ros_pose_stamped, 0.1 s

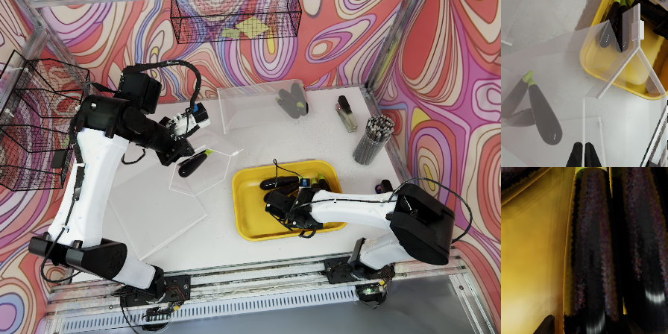R 164 -174 28, 29 -26 -92, -22 -96 20, 50. L 273 143 309, 20 -44 -87, -91 -42 1, 1. Camera -114 14 865, 50 -3 -86, -10 -99 -3
right_pose: {position: {x: 0.1644, y: -0.1744, z: 0.0284}, orientation: {x: 0.976, y: -0.091, z: 0.160, w: 0.117}}
right_gripper: {position: 0.0502}
left_pose: {position: {x: 0.2735, y: 0.1429, z: 0.3086}, orientation: {x: 0.816, y: -0.522, z: 0.209, w: 0.139}}
left_gripper: {position: 0.0009}

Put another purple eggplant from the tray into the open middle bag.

right_pose: {position: {x: 0.1685, y: -0.1729, z: 0.0231}, orientation: {x: 0.976, y: -0.087, z: 0.159, w: 0.117}}
right_gripper: {position: 0.0510}
left_pose: {position: {x: 0.2735, y: 0.1429, z: 0.3086}, orientation: {x: 0.816, y: -0.521, z: 0.209, w: 0.139}}
left_gripper: {position: 0.0000}
